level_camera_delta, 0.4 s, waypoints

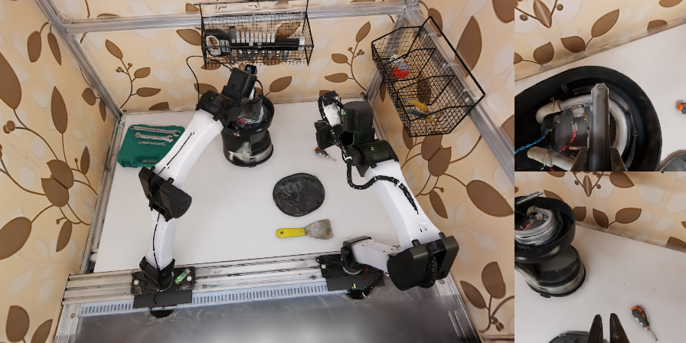R 171 652 554, -37 50 79, 91 0 42, 6. L -34 659 644, 23 68 70, 95 0 -31, 14. Camera 956, -2 86 52, 100 2 0

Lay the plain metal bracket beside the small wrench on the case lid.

R500500500500500500499 L422475501500471500486
